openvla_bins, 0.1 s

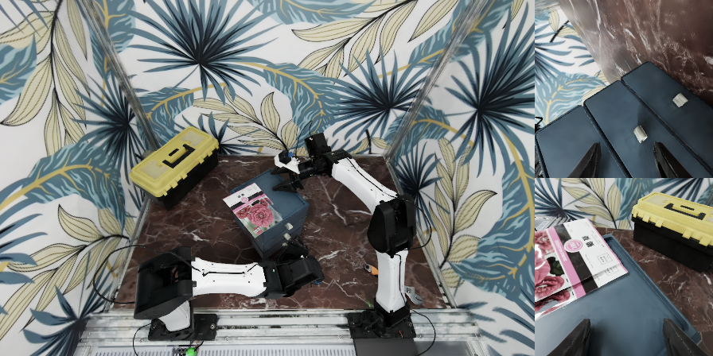R 27 8 841, -90 31 30, -8 -81 59, 68. L 85 216 793, 21 -34 92, -51 76 40, 46. Camera 894, 1 -63 -78

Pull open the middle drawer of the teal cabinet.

128 128 128 128 128 128 196 127 128 128 128 128 128 133
